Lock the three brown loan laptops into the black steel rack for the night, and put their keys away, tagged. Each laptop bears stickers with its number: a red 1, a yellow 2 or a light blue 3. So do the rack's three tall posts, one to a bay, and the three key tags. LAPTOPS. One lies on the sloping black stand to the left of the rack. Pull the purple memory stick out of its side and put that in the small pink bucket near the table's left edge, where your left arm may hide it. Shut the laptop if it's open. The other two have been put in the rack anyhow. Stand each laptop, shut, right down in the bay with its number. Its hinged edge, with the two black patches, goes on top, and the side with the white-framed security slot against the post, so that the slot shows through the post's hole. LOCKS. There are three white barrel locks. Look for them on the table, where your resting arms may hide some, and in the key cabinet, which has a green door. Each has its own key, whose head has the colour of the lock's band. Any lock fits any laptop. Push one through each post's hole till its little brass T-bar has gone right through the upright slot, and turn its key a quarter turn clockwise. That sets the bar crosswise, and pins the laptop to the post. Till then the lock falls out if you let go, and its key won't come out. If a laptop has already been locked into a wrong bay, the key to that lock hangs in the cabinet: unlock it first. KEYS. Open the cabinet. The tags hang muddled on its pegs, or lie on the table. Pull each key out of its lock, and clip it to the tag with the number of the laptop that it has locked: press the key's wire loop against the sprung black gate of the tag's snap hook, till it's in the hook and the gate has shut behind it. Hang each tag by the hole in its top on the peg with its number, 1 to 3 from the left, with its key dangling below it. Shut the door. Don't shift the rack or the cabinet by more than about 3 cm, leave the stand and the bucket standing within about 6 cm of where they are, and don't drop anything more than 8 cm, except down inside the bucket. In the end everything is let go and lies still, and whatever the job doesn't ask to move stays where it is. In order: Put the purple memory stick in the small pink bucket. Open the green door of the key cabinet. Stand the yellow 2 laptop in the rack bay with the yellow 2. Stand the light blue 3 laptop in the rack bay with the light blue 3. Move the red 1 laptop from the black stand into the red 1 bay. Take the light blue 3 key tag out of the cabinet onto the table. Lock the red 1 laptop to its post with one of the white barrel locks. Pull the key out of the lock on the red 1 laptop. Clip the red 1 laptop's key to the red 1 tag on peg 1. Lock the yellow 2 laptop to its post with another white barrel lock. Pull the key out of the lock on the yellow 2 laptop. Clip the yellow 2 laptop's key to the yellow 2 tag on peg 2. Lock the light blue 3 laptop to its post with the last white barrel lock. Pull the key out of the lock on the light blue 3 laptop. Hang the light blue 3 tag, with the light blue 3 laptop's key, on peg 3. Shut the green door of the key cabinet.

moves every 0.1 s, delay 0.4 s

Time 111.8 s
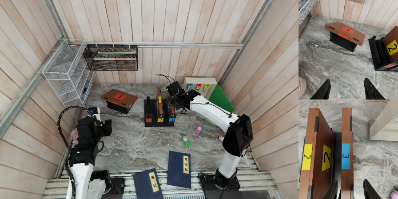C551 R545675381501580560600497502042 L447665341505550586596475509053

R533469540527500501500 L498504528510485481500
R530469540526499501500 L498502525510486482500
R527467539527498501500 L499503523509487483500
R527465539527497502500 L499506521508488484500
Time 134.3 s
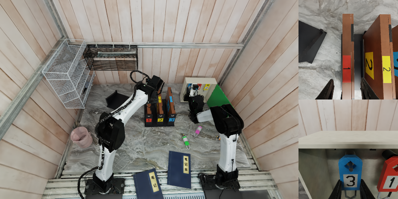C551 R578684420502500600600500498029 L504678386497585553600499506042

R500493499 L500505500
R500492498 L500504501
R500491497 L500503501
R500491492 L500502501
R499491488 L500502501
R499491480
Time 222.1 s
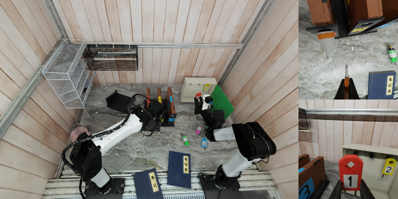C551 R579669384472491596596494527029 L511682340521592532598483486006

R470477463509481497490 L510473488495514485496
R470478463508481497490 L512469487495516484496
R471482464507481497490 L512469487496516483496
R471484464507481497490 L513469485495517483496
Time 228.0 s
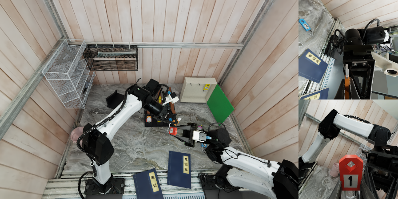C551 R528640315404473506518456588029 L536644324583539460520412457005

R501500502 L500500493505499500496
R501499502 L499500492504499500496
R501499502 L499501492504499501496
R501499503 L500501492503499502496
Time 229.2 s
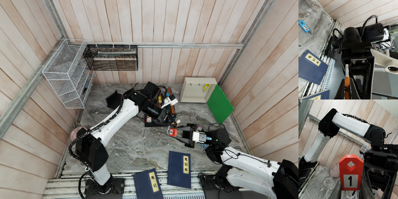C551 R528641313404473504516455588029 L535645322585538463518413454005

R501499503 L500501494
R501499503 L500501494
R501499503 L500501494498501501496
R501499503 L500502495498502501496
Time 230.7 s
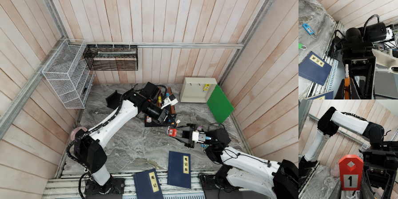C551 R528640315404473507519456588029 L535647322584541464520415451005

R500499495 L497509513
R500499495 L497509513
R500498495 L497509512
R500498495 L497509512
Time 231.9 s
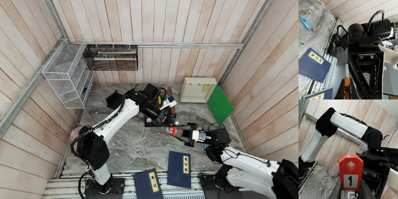C551 R528641315404473507518456588029 L534649323583539461518413454005

R501499498 L499504505
R500499498 L499504505502499501518
R501499498 L499503505502499501518
L499502504501499501514
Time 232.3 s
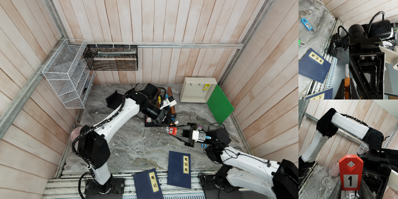C551 R528641315404473507518456588029 L534649323583538461518413454005

R498508502497500497490 L501495497
R495513504494500495490 L502490493499501496500
R495513505494500495490 L502490493499501496500
R496512505494500495490 L499489495499501496500
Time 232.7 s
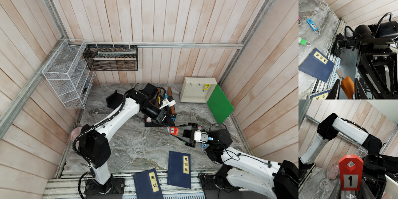C551 R529637313405468505520452585029 L533653326583543463523415452022

R497509504496500497490 L495487497499501497500
R498506503497500498490 L488485501499501497500
R499503502 L482481503500501497500
L477480507500501497500
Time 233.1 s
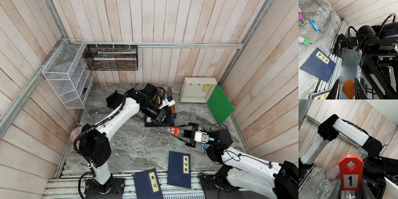C551 R529639314405471506519454587029 L533653326583543464523415452022

L476483507498502498500
L481490503497503499500
L486495500495503499500
L490500497497501500506
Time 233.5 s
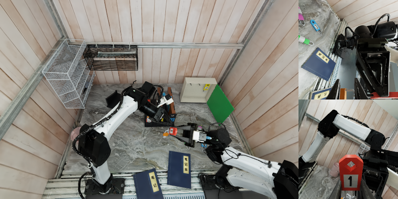C551 R528641314404473506518456588029 L529648328584543465522416450022

L492501497499500500506
R502500503500502501490 L490505500504496502500
R504501507499503501490 L486510501507494505500
R510503519497508501490 L480514504513490508500
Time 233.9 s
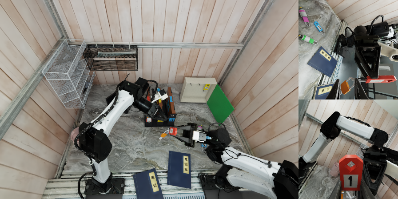C551 R528641314404473506518456588029 L523646330583543465522416450024

R517505530495513502490 L477515509518487510500
R522506537493517503490 L476518512519486511500
R523508540492519504490 L478519515519486512500
R520506535493517504490 L483517516516488510500
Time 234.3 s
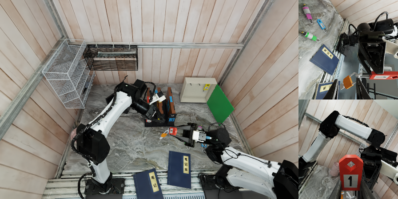C551 R529641316404474508520456588029 L520649330583547469527419448027

R521506537493518505490 L483518517516488510500
R523505539493519505490 L482518517516487510500
R521504533494516505490 L484514515514488508500
R522506533494517505490 L483512516515488508500
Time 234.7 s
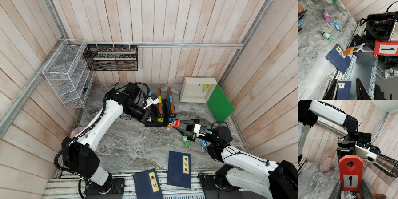C551 R535644328407474526534462586029 L513654330579559487541432439027

R523507534494517505490 L483512517516488508500
R523508534494517505490 L483513516515488508500
R524511536494518505490 L482512517516488508500
R525510536495519506490 L483510518516488508500
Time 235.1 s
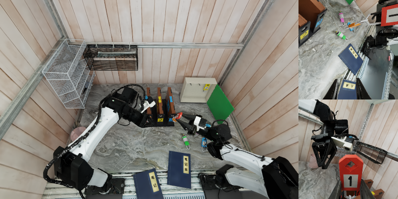C551 R540646338413475542548468582029 L508659331574567502552444435027

R525509535496519506490 L484510517516488508500
R526508536496519506490 L483511517517488508500
R527505536497520506490 L481512518518487509500
R524501532499517506490 L483509517517488508500
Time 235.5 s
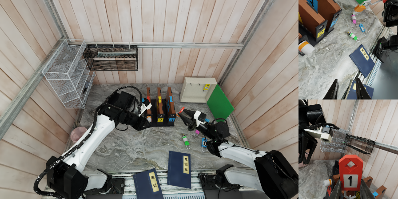C551 R546652350421478558562476575029 L503664333567572516562457434027

R524498534500518506490 L484507518518488508500
R525496536501519506490 L484507519518487508500
R525496536501519506490 L483507519518487507500
R527499537500519506490 L484505519517487506500
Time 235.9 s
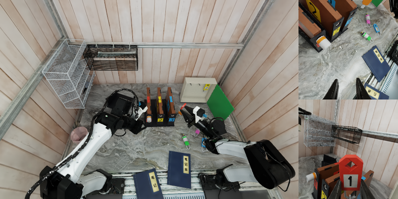C551 R552661360433484572574483565029 L497670334558575531572471436027

R528501538500519506490 L485503519517488506500
R525499534501518506490 L488500518516489504500
R525501533501518505490 L491498516513491503500
R525502533501518505490 L492496516512492502500
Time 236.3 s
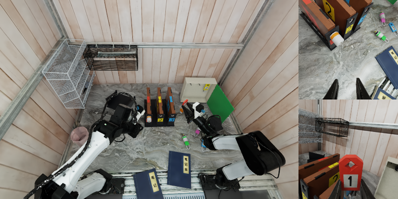C551 R557666371446488583584488553029 L491675335548575545579486440027

R526505535500519505490 L494495514511493501500
R527508536500519506490 L496494512509494500500
R527509535500519506490 L498493510507495499500
R528510536500519506490 L500492511506496499500
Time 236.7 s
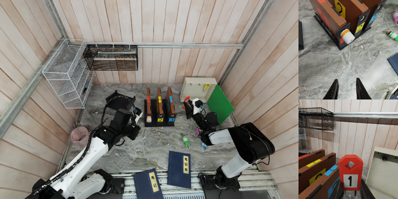C551 R563672381460493591592491539029 L488677337541574554582496443027

R522501525502515505490 L500492510506497498500
R520500526502514504490 L501493509505497498500
R520502528501513504490 L501493509505497498500
R519505531500513504490 L500494507504497499500
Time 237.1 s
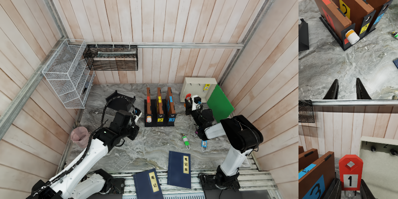C551 R569680392476498597597495523029 L487677338538573557584499445027

R517507529499511503490 L500496505503498499500
R514505525499509503490 L500498502
R511503522500507502490
R510502519500505502490
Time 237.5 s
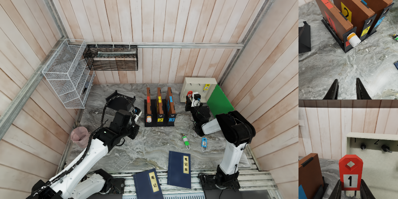C551 R574682401488498599599497512029 L487676340538570560585500447027

R508501516500504502490
R506499514501503502490
R505497513501502502490
R504497510
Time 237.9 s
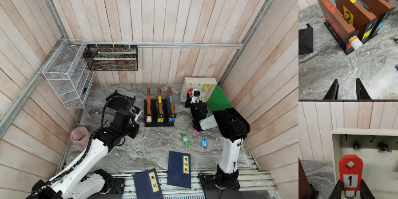C551 R576684408495500600600498505029 L487676340538569562585500448027

R504497510
R503497510
R502497509
R502496508
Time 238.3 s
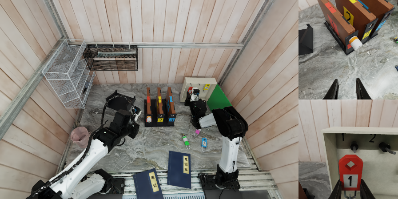C551 R577685411496501600600498504029 L487675340538569562585500448027

R502496506
R503496505
R503496503
R502496503
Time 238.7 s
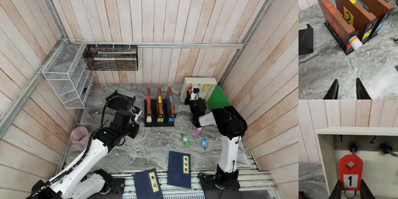C551 R577685413496501600600498504029 L487675340538569562585500448027

R502496503
R502496503
R502496503
R501497502
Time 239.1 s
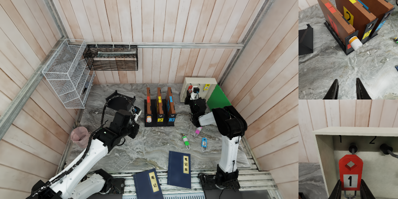C551 R577685413497501600600499503029 L487675340538569562585500448027

R500497501
R499497500
R499496500
R499496500
R499496500
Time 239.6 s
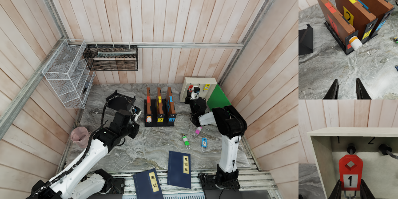C551 R578685414497501600600499503029 L487675340538569562585500448027

R499497500
R499497500
R499498500
hold
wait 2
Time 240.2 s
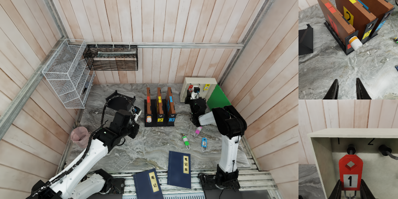C551 R578685414497500600600500503029 L487675340538569562585500448027

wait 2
R501499501
R500499503
R500499504
R500500504
R500503503
R501505503
R501505503
